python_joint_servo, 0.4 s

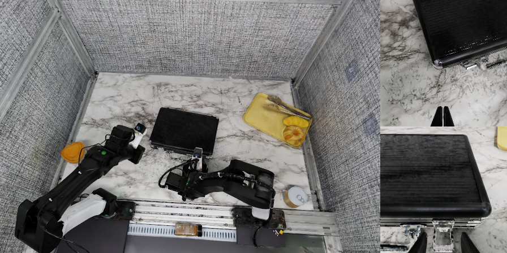R joints 75 106 48 -21 60 77, 221 -50 59, 87 -14 -48, -16 -99 0, 38. L joints -23 55 35 -34 2 3, 234 196 120, 50 -26 -83, -46 -89 0, 0. Camera -139 -39 992, 49 3 -87, 5 -100 0
right.servo_j([1.315, 1.846, 0.835, -0.366, 1.039, 1.351])
right.gripper.move(0.038)
left.servo_j([-0.394, 0.967, 0.606, -0.601, 0.038, 0.053])
left.gripper.move(0.000)

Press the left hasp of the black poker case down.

right.servo_j([1.269, 1.621, 0.893, -0.597, 0.795, 1.220])
right.gripper.move(0.018)
left.servo_j([-0.575, 1.069, 0.631, -0.503, -0.117, -0.161])
